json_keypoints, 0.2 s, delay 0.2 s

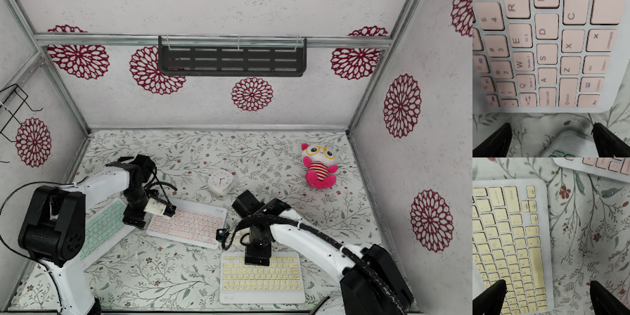R 206 -131 80, 12 8 -99, 99 -7 12, 82. L 334 229 23, 0 1 -100, -98 21 1, 83. Camera -112 -71 881, 63 -1 -77, 0 -100 1
{"right": {"points": [191.9, -141.1, 198.5, 155.8, -127.3, 73.9, 257.1, -134.6, 85.7]}, "left": {"points": [334.4, 227.9, 142.7, 283.7, 239.4, 23.0, 384.2, 218.3, 22.4]}}

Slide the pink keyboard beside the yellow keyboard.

{"right": {"points": [191.6, -141.1, 198.3, 155.7, -127.3, 73.7, 256.7, -134.8, 85.5]}, "left": {"points": [334.8, 222.9, 116.7, 284.1, 234.7, -2.9, 383.7, 213.2, -3.8]}}
